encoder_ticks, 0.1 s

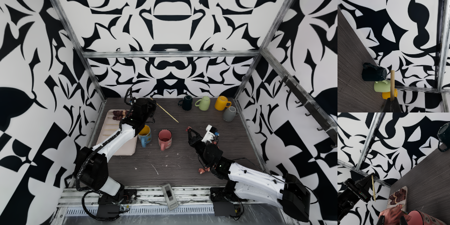R joints 54 56 25 28 31 58, 266 -89 254, 92 38 -3, 18 -51 -84, 17. L joints -25 89 68 5 -7 -79, 455 109 277, 90 -32 -30, 21 -30 93, 3. Camera -128 41 909, 62 -2 -78, -2 -100 1
2659,2688,2334,2371,2406,2711,17,1764,3055,2818,2100,1974,1145,3

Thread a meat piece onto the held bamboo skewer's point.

2680,2755,2314,2589,2441,2693,14,1760,3034,2784,2143,1978,1077,0
